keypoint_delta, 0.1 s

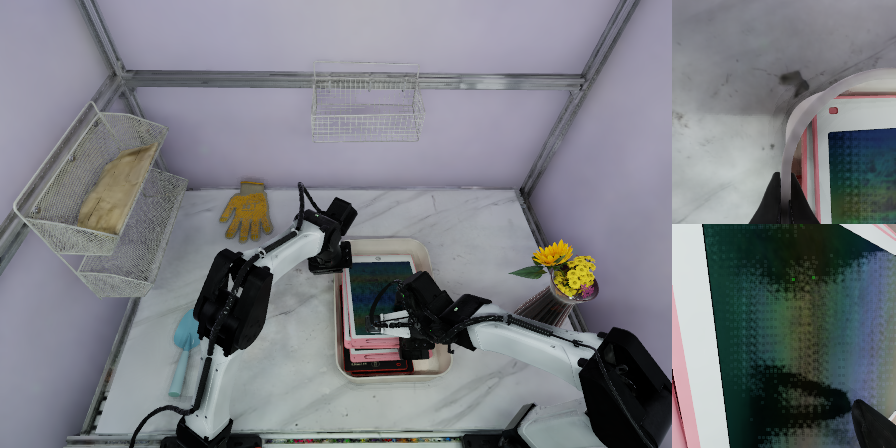R 158 825 377, -27 89 36, -1 -38 93, 92. L 4 827 534, 13 96 24, 99 -14 3, 4. Camera 895, 1 77 63, 100 -1 0

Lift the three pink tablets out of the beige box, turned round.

R503503497509500496507509490 L499500499493501501502499501
